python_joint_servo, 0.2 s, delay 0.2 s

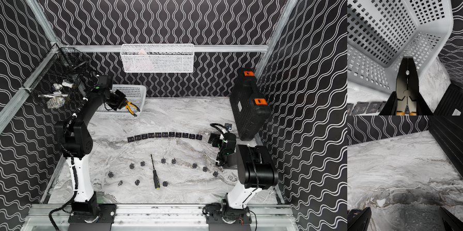R joints -3 96 23 47 0 9, 394 -324 60, 89 -4 -45, -11 -98 -14, 93. L joints -4 125 116 -47 17 -57, 547 225 166, 51 -32 -80, 58 -56 59, 26. Camera -125 -62 879, 63 0 -78, 0 -100 0
right.servo_j([-0.047, 1.682, 0.409, 0.823, -0.006, 0.151])
right.gripper.move(0.093)
left.servo_j([-0.074, 2.175, 2.018, -0.825, 0.298, -0.989])
left.gripper.move(0.026)

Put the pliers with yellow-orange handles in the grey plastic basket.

left.servo_j([0.020, 2.385, 2.289, -0.789, 0.351, -1.036])
left.gripper.move(0.009)
